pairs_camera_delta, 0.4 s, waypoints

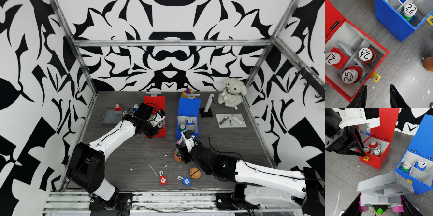R 97 173 763, -45 -30 84, 86 -39 32, 48. L -43 124 878, 36 27 89, 66 60 -45, 32. Camera 892, 1 -63 -78

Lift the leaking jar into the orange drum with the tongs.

R: position x=-1 y=+5 z=+6 rotation rx=+0.1 ry=-0.1 rz=+0.3 grip=-6 | L: position x=+0 y=+0 z=+0 grip=-1
